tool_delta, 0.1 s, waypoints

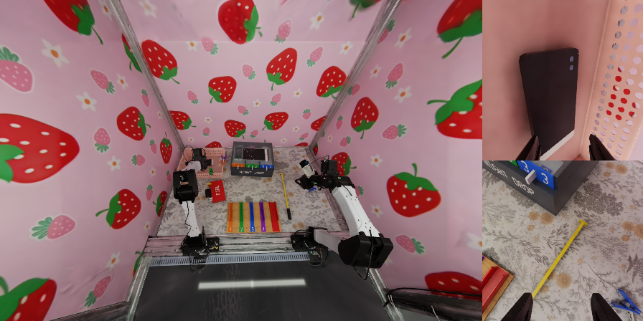R 351 687 420, -34 77 54, 85 0 53, 55. L -296 838 670, -9 74 66, -9 -67 74, 45. Camera 893, 0 77 63, 100 0 0

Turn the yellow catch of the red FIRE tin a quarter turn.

R500499501499500501501 L501537441497500500499
